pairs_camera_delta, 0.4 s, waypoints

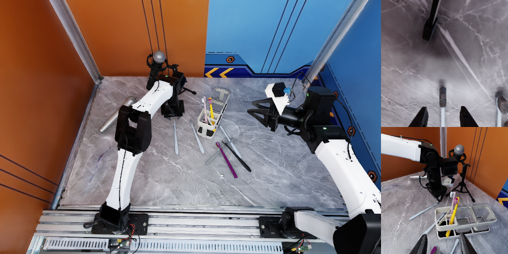R 212 -64 689, -81 -29 51, 53 -72 45, 34. L -78 -46 978, 1 48 88, 99 -11 5, 34. Camera 849, 0 -53 -85

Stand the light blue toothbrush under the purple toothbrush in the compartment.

R: position x=+0 y=+0 z=+0 grip=-1 | L: position x=+0 y=+18 z=+18 rotation rx=-2.7 ry=+0.0 rz=+0.0 grip=-10
